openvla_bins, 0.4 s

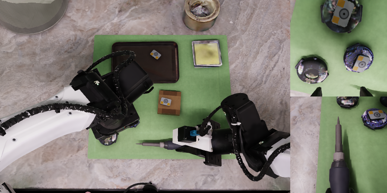R 86 117 838, -80 16 58, 4 -95 31, 18. L -62 62 820, 8 25 97, 90 -44 4, 45. Camera 859, -1 -32 -95

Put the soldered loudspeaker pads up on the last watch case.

128 128 128 128 128 128 109 167 107 136 128 138 183 119
